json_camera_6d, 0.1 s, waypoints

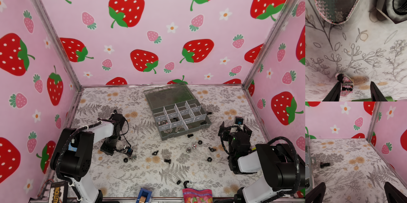R 413 122 907, 29 -58 76, 95 12 -28, 96. L -226 252 938, -27 58 77, -33 70 -64, 49. Camera 900, -2 -64 -77
{"right": {"position": [0.413, 0.122, 0.907], "rotation": [-0.070, -0.804, -0.590, 0.954, 0.119, -0.275], "gripper": 0.096}, "left": {"position": [-0.226, 0.252, 0.938], "rotation": [0.906, 0.423, -0.002, -0.327, 0.699, -0.636], "gripper": 0.049}}

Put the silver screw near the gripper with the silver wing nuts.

{"right": {"position": [0.413, 0.121, 0.907], "rotation": [-0.070, -0.804, -0.591, 0.954, 0.119, -0.275], "gripper": 0.096}, "left": {"position": [-0.224, 0.244, 0.950], "rotation": [0.909, 0.416, 0.011, -0.328, 0.731, -0.598], "gripper": 0.049}}
